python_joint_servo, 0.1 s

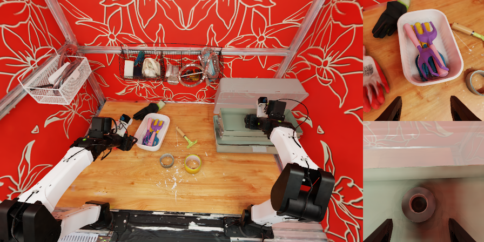R joints -12 88 70 -24 -8 -7, 433 -374 192, 74 -2 -67, -3 -100 0, 69. L joints -4 67 50 -30 14 14, 323 235 163, 63 -29 -72, -42 -91 1, 60. Camera -98 -34 794, 65 3 -76, 4 -100 -1
right.servo_j([-0.214, 1.532, 1.214, -0.428, -0.141, -0.131])
right.gripper.move(0.069)
left.servo_j([-0.072, 1.170, 0.866, -0.529, 0.244, 0.250])
left.gripper.move(0.060)

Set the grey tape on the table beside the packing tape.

right.servo_j([-0.223, 1.523, 1.212, -0.394, -0.183, -0.150])
